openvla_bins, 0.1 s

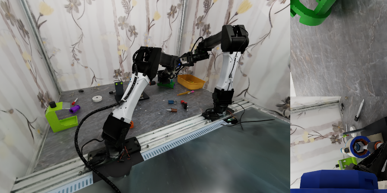R 256 -258 868, -96 23 13, 26 91 33, 50. L 110 -113 897, -27 32 91, 28 93 -24, 12. Camera 430, 0 -88 -48

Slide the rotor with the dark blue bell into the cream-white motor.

128 128 128 128 128 128 23 122 129 126 128 128 128 0
